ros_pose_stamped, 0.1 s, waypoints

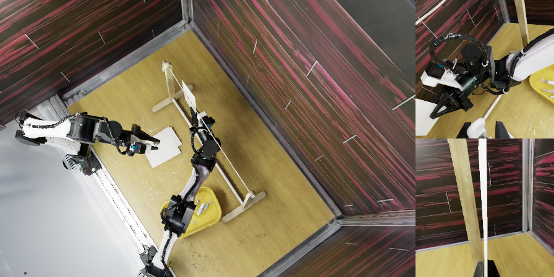R 478 125 248, 13 98 14, 99 -12 -11, 1. L 279 59 380, 69 -59 -42, -73 -57 -38, 20. Camera 261 -276 1675, 13 19 -97, 82 -58 0
right_pose: {position: {x: 0.4776, y: 0.1247, z: 0.2478}, orientation: {x: -0.517, y: -0.403, z: -0.541, w: 0.528}}
right_gripper: {position: 0.0013}
left_pose: {position: {x: 0.2791, y: 0.0589, z: 0.3796}, orientation: {x: 0.711, y: -0.455, z: 0.531, w: 0.075}}
left_gripper: {position: 0.0202}

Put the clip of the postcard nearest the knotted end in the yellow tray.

right_pose: {position: {x: 0.4732, y: 0.1092, z: 0.2720}, orientation: {x: -0.533, y: -0.387, z: -0.537, w: 0.527}}
right_gripper: {position: 0.0000}
left_pose: {position: {x: 0.2671, y: 0.0395, z: 0.3457}, orientation: {x: 0.721, y: -0.437, z: 0.535, w: 0.062}}
left_gripper: {position: 0.0090}
